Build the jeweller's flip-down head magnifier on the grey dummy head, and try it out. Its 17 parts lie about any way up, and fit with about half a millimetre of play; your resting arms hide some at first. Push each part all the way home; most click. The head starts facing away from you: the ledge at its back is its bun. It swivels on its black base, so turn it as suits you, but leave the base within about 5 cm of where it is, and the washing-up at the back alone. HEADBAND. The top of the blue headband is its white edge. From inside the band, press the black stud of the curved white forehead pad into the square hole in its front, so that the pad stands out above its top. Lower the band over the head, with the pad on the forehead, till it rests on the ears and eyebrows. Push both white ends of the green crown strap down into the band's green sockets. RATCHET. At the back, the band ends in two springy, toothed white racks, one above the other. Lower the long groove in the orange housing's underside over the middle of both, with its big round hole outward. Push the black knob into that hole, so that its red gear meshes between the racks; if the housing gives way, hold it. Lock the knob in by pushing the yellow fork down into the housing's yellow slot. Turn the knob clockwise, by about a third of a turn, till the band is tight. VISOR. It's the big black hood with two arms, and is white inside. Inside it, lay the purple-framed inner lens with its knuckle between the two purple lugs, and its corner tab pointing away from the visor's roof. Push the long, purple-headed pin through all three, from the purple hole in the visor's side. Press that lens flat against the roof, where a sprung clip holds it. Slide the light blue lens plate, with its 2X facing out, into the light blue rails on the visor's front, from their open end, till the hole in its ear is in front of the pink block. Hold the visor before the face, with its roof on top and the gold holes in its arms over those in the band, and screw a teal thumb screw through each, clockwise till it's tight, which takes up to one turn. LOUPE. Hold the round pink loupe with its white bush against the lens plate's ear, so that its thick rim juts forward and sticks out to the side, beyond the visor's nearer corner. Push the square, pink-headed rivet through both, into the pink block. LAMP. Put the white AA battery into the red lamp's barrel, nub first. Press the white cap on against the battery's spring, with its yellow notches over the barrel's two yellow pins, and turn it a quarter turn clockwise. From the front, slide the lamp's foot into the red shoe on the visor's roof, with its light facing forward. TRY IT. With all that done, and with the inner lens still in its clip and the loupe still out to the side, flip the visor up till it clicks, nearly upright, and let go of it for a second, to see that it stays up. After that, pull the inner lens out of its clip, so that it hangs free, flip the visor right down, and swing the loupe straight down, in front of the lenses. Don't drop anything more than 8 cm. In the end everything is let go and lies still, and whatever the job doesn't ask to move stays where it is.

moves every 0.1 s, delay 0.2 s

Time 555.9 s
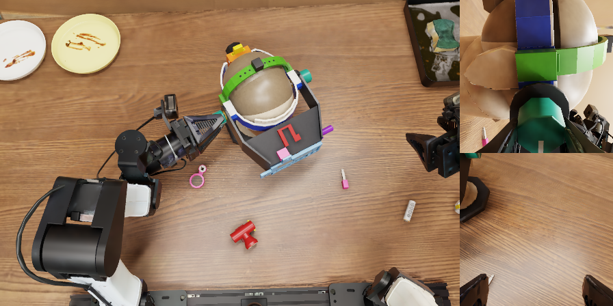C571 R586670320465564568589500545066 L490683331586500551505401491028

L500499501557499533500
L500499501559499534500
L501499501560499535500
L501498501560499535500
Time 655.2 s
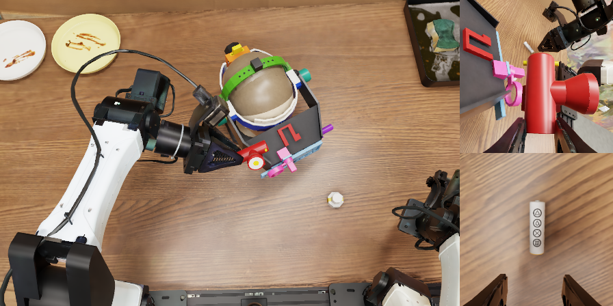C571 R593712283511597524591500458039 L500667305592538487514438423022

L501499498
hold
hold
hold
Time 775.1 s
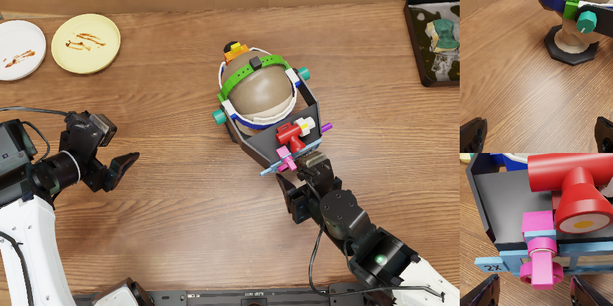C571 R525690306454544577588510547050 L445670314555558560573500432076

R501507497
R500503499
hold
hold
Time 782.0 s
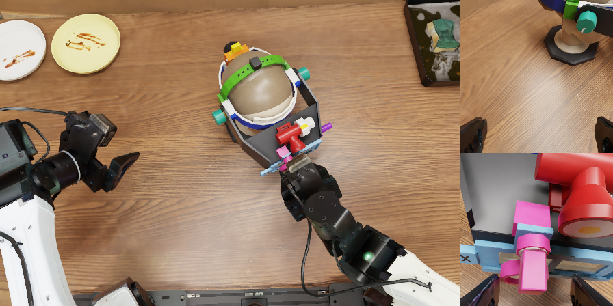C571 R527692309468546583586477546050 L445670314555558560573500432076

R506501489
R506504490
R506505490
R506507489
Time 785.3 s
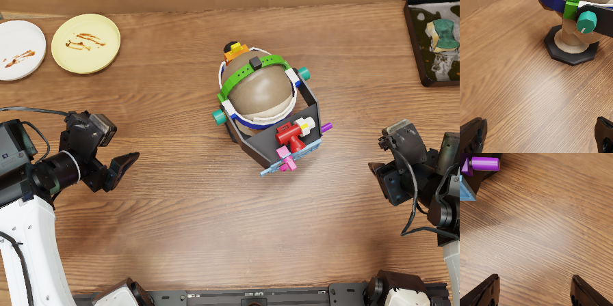C571 R569681308480577560589489544050 L445670314555558560573500432076

R514474519509494508500
R510477516509493507500
R511478516509494506500
R512480516509496506500
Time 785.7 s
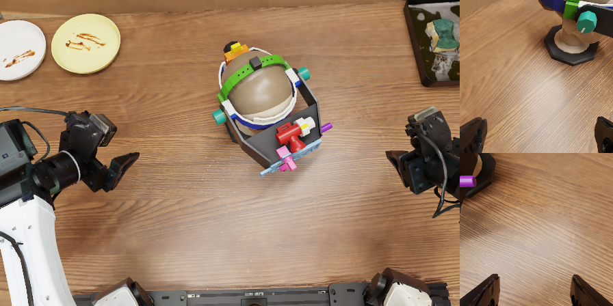C571 R577677313473574562590496544050 L445670314555558560573500432076

R510481514508496505500
R509481513508496504500
R508480513508496503500
R507482512508497503500
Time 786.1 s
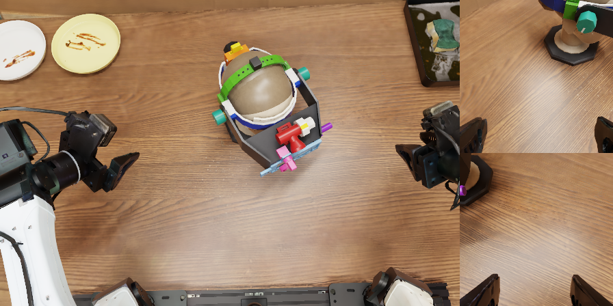C571 R581676316469571564590500544050 L445670314555558560573500432076

R507482512508497502500
R508483512507497502500
R508482512508497502500
R506483511507497502500
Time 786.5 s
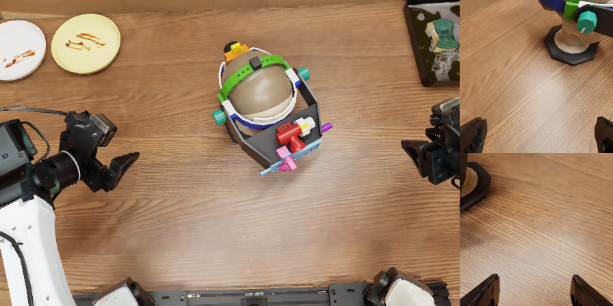C571 R584675317468569565590502543050 L445670314555558560573500432076

R503484509507497501500
R502484508507497500500
R502484508507497500500
R502485508506497500500
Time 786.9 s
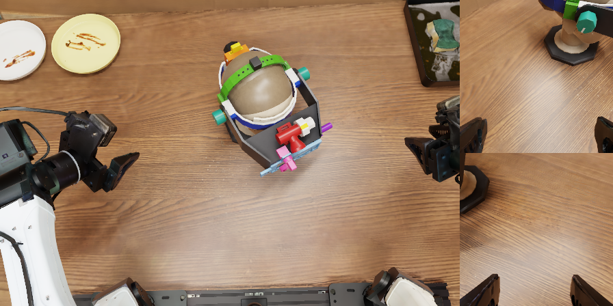C571 R585674318467568565590503543050 L445670314555558560573500432076

R502485507506498500500
R501488506505498500500
R500493503503499501500
R500496502
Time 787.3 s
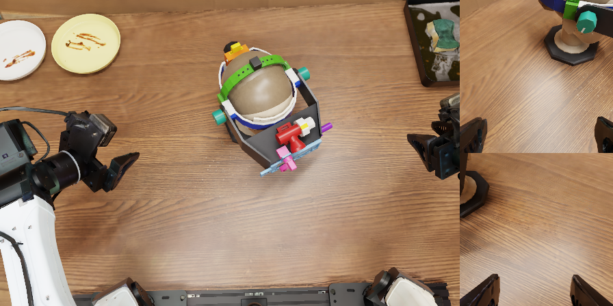C571 R585672320466566567590501545050 L445670314555558560573500432076

R501498501
hold
hold
hold
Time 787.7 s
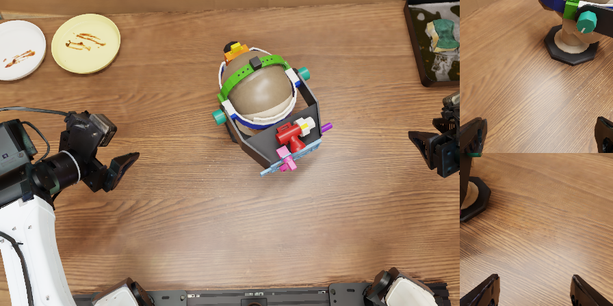C571 R585671320465564568589501545050 L445670314555558560573500432076

hold
hold
hold
hold
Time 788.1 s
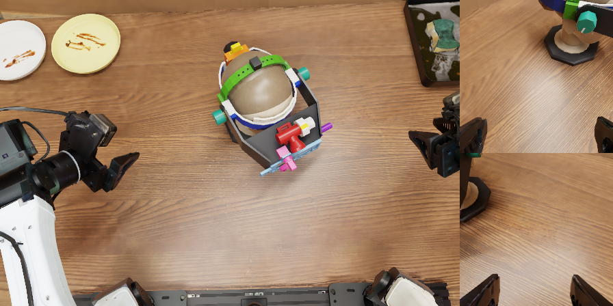C571 R585670320465564568589501545050 L445670314555558560573500432076

hold
hold
hold
hold
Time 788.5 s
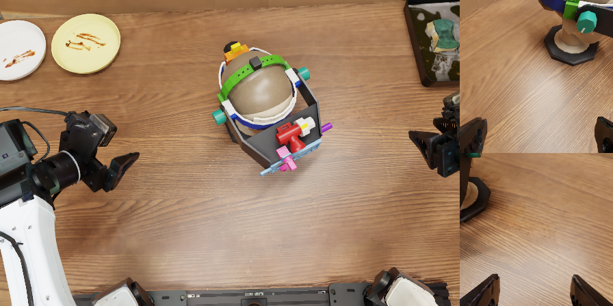C571 R585670320465564568589501545050 L445670314555558560573500432076

hold
hold
hold
hold
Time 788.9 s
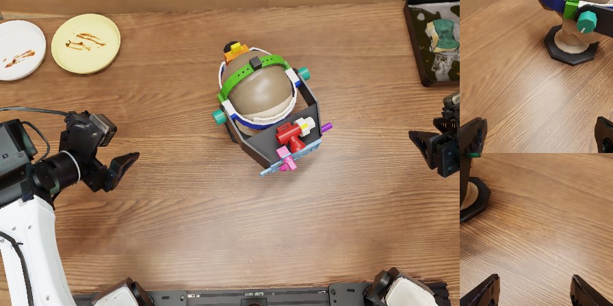C571 R585670320465564568589501545050 L445670314555558560573500432076

done
